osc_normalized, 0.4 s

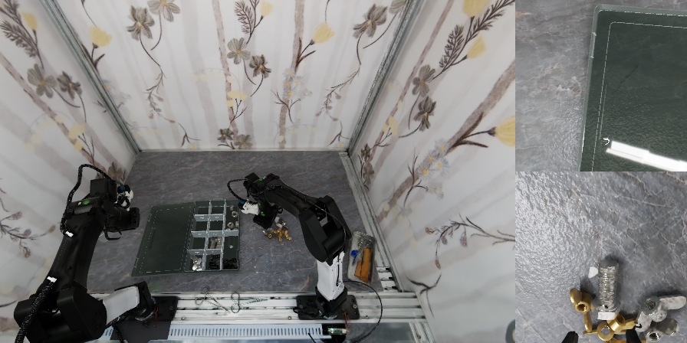R 280 -110 71, -3 -5 -100, 90 -44 0, 27. L 238 365 162, 32 5 -95, 16 -99 0, 20. Camera -130 -74 887, 64 0 -77, -1 -100 0

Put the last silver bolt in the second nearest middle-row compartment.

[0.008, -0.015, -0.012, 0.001, 0.006, -0.017, 0.41, 0.000, 0.000, 0.000, 0.000, 0.000, 0.000, 0.57]
